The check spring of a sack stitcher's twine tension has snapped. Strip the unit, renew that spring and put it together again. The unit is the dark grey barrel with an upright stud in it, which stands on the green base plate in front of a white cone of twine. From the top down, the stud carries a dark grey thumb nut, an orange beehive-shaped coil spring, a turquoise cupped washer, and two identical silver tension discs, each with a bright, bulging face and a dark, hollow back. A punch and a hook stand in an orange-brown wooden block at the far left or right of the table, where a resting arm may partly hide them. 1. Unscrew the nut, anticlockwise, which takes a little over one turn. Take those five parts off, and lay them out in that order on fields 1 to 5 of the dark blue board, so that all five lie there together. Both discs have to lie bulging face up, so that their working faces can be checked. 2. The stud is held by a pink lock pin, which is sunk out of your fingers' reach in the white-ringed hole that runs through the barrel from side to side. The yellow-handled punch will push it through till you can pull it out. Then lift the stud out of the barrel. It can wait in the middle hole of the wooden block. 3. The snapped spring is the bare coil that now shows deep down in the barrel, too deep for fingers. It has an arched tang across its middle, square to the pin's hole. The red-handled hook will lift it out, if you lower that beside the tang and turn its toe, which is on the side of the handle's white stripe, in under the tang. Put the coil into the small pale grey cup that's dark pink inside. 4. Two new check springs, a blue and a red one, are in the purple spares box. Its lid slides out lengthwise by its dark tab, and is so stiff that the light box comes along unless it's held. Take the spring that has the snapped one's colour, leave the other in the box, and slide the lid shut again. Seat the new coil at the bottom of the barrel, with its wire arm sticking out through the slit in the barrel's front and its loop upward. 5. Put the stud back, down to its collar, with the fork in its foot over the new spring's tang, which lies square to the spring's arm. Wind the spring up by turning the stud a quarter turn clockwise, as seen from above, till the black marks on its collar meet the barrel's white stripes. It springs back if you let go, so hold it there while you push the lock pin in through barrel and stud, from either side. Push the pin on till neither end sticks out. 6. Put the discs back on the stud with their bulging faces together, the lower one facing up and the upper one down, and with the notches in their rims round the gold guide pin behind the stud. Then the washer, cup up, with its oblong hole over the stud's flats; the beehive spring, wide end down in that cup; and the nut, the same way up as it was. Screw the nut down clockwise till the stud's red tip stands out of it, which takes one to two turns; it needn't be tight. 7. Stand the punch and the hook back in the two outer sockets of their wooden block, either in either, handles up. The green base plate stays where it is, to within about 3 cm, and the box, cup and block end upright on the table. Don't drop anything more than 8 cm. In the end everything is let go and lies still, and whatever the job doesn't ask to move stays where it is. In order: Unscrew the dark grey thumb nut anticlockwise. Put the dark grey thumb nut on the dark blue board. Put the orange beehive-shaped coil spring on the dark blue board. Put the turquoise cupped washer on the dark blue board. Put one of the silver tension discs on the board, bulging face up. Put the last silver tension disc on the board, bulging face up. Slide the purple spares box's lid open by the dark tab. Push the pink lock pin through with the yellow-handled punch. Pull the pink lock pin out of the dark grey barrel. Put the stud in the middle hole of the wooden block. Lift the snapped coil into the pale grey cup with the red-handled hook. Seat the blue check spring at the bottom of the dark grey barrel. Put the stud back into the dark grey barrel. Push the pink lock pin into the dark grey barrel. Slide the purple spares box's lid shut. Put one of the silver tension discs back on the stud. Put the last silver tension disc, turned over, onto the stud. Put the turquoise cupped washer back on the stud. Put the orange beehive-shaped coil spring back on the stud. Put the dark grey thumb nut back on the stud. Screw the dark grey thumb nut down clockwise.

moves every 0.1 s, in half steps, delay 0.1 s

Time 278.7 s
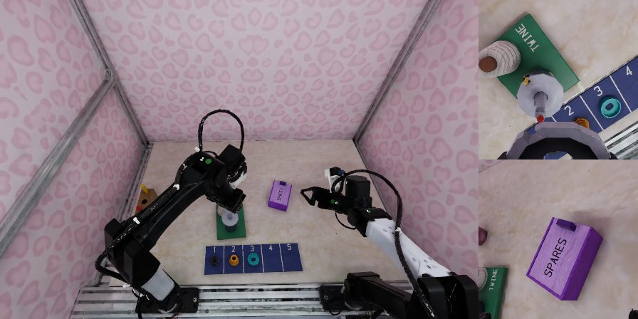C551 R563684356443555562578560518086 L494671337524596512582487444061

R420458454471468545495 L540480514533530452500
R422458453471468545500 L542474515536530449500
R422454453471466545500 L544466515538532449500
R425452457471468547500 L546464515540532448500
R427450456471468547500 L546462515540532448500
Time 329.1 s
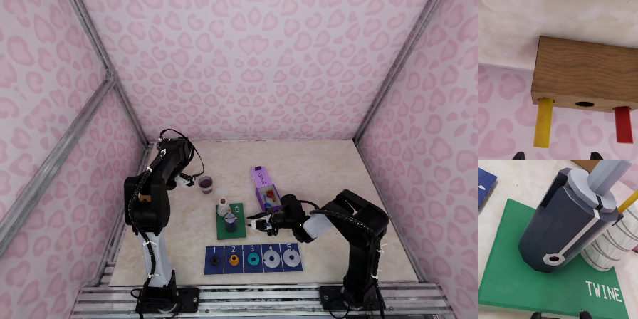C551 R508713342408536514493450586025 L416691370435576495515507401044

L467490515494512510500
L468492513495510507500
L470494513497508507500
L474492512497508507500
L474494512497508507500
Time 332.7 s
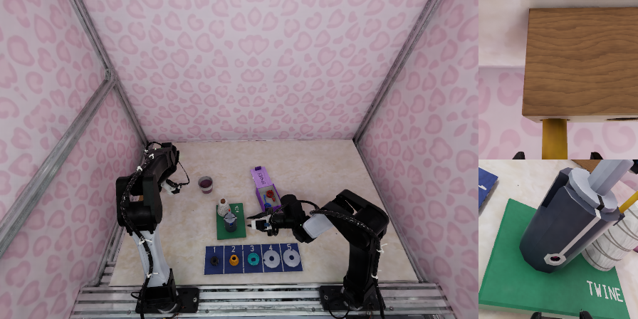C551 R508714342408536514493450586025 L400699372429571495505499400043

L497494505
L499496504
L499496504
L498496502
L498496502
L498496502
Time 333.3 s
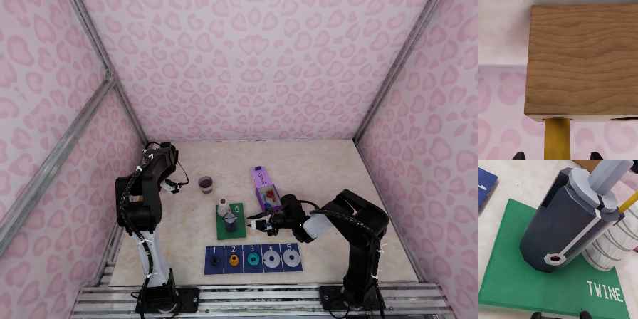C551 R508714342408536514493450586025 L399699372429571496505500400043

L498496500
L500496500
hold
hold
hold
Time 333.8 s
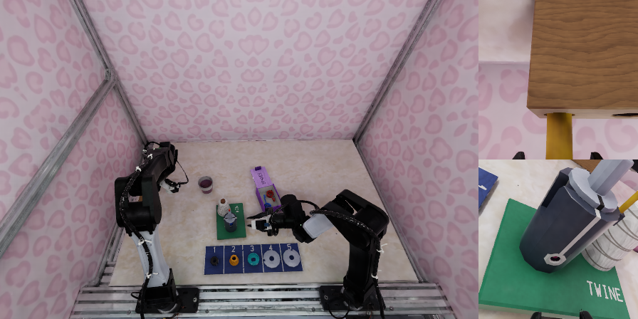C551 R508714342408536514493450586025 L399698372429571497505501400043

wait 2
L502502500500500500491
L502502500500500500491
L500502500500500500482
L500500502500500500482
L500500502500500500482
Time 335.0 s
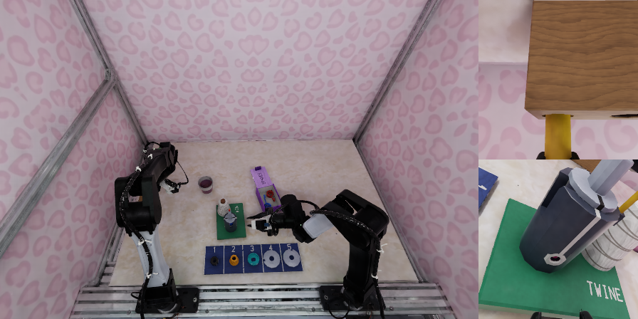C551 R508714342408536514493450586025 L399698372429571497505500400015

L502482498500500500493
L501466496498500500490
L502446498
L500430502502500500490
L507420496501500496490
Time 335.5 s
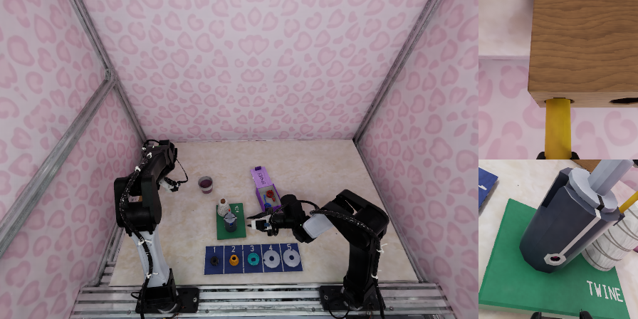C551 R508714342408536514493450586025 L399693373429571496505500400015

L512414491502500491490
L532424477503500477490
L553440460502500463490
L566480447500500451490
L574510445500498443490
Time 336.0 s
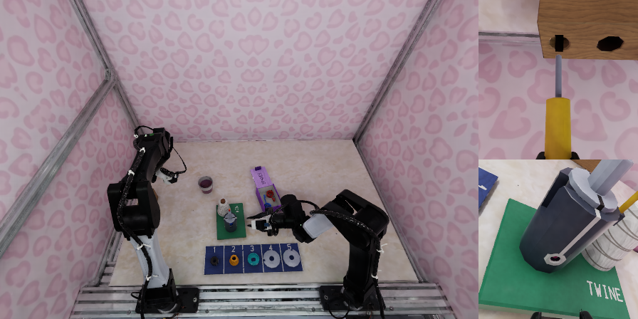C551 R508714342408536514493450586025 L403681371437577499505503400016

L577538449499498441490
L581554448497498439490
L580558452499498439490
L581554460503498438490
L583550466507498437490
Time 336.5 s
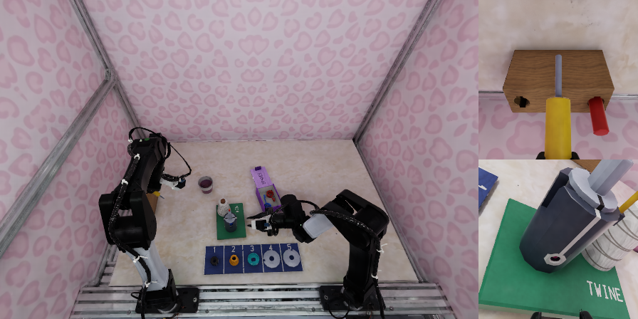C551 R508714342408536514493450586025 L415686361465594498506499400016

L583546470509498437490
L586546471509500437490
L586546473509500437490
L589544475511502436490
L589542477511502436490
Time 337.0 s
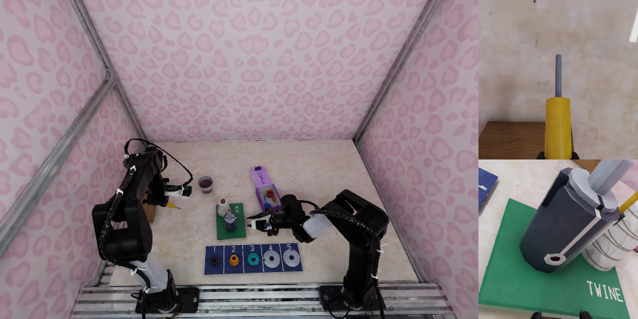C551 R508714342408536514493450586025 L428696351499600498508498400016

L589538477513502436490
L587536477513500436490
L587534477512500434490
L589532479512502434490
L590530481514502433490
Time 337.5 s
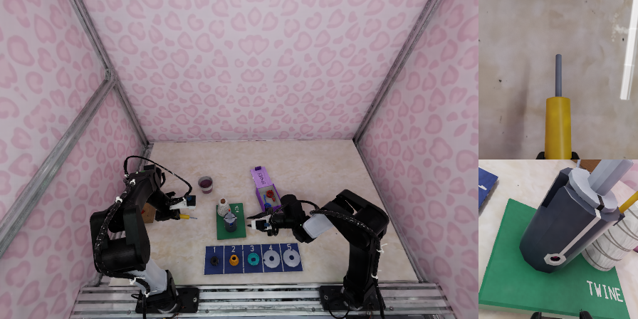C551 R508714342408536514493450586025 L442706343533594500509497400016

L588528481515502435490
L566512492514500450490
L557510500515500456490
L550510504514500460490
L550518495508500463490
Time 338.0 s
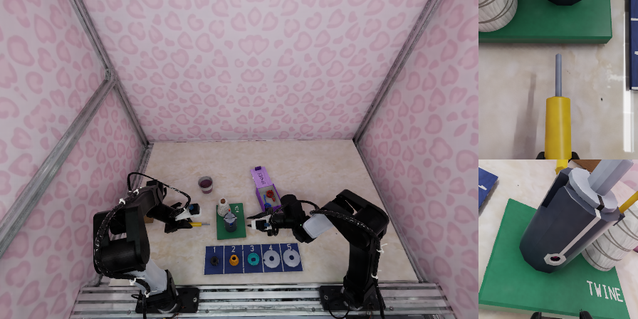C551 R508714342408536514493450586025 L454712338559581504509499400016

L546518494505500466490
L538514496504500472490
L537506500503502477490
L535500501502502481490
L535498501501500484490
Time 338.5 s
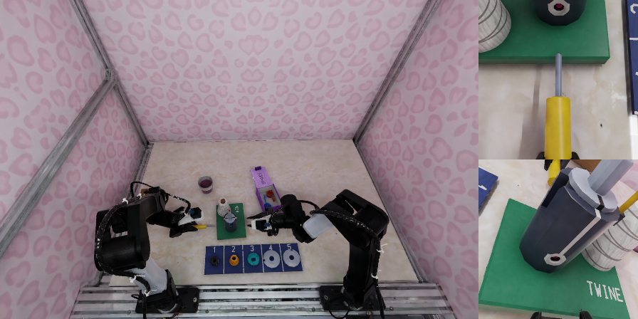C551 R508714342408536514493450586025 L458715337566575507509502400016

L536500496499500484490
L536500496497498486490
L536496498497498486490
L532494497497498486490
L524492497497498486490
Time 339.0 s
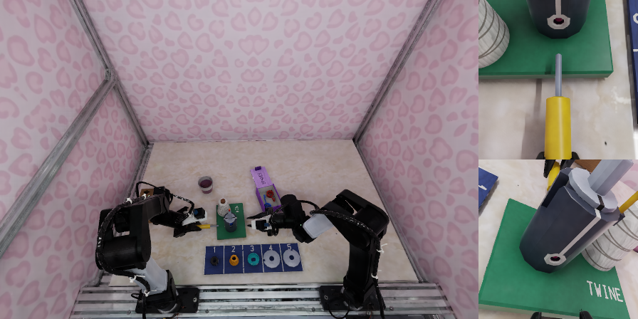C551 R508714342408536514493450586025 L462716338566574506508502400016

L520492496497498488490
L518492496497498488490
L518492496499500488490
L517492494499500488490
L515492495500500490490
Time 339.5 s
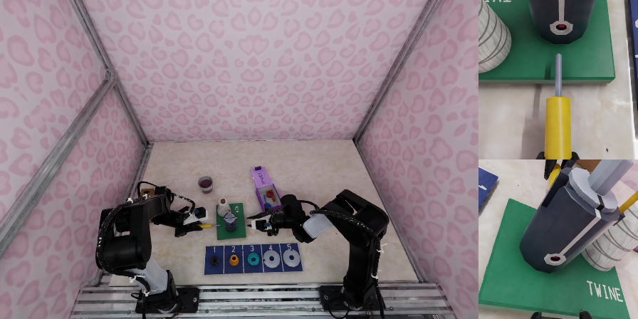C551 R508714342408536514493450586025 L463716338568573507509501400016

L511494496498500492490
L506496499
hold
hold
hold
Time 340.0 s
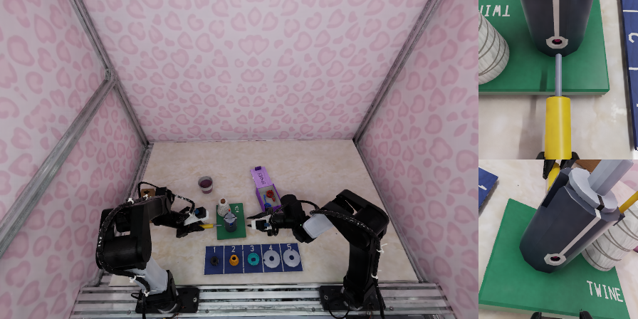C551 R508714342408536514493450586025 L464715337571571507509500400016

hold
L502502502
L507502505
L509502504
L511502506
L510502506
L509502504
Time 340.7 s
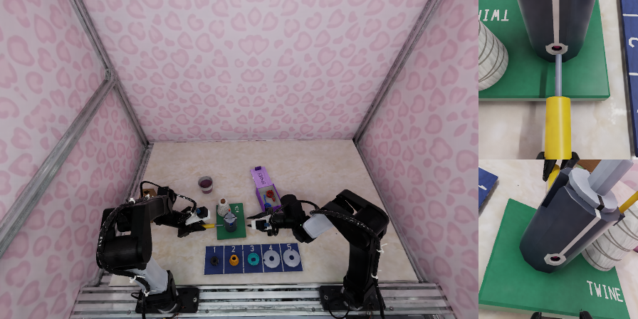C551 R508714342408536514493450586025 L466715337571571506508500400016

L509502504
L509502502
L507502503
hold
hold
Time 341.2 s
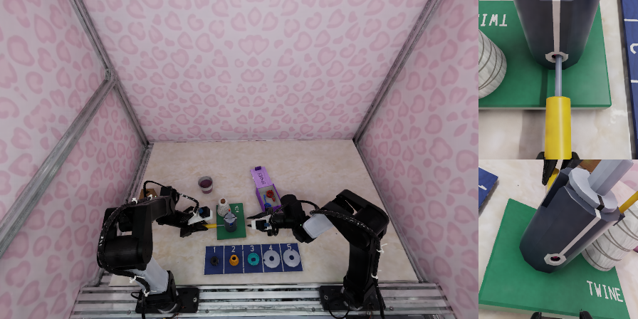C551 R508714342408536514493450586025 L468715338571571506509499400016

hold
hold
hold
hold
hold
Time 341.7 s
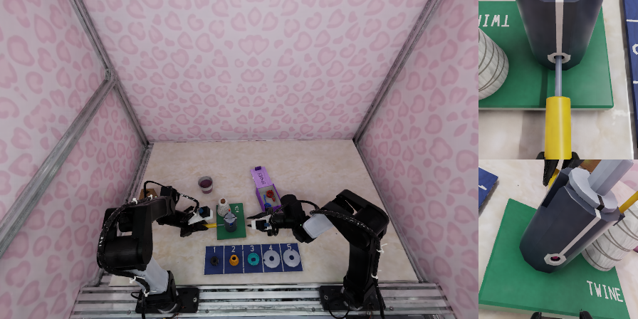C551 R508714342408536514493450586025 L468715338571571506509500400016

hold
R487504499 L504500501
R477508499 L511500502
R478508501 L511500502
R474508504 L511500504
R475508506 L511502506
R479506507 L509502504
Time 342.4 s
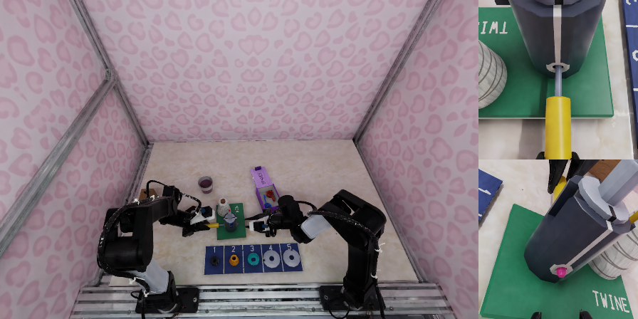C551 R505714341408536512491450586025 L470715338571571506508500400016

R479506507 L509502504
R479506509 L509500504500496500490
R479506509 L509500504
R478506505 L509500504
R477506505 L510500506502500502490
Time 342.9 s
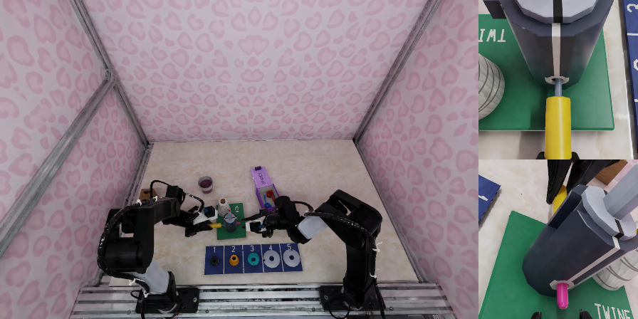C551 R502714340408536512491449586025 L472715338571570506509500400016

R478506505 L509500504
R483504508 L505502503
R490506508 L501502504
R492506510 L499502504
R491506508 L499502504
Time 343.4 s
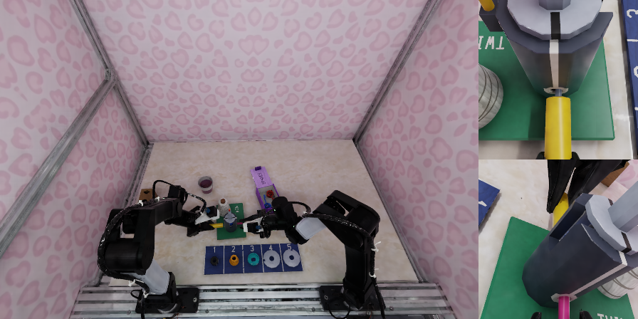C551 R500714340408536512491449586025 L474715338571570506509500400016

R491506508 L497502503
R493504506 L497502503
R497500503 L497502503
L497502503
L497502503
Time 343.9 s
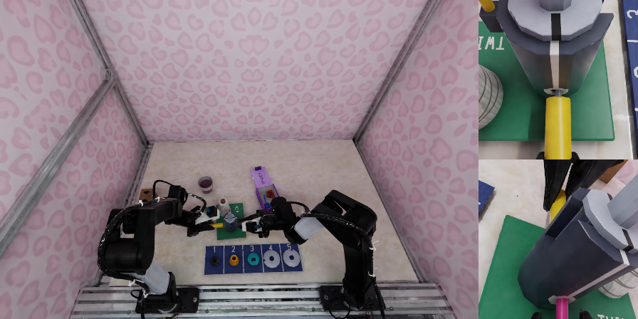C551 R499715341408536514493450586025 L474715338571570506509500400016

L497502503
hold
hold
R500500500502498500492
R500500500502498500492
R500500500502498500486
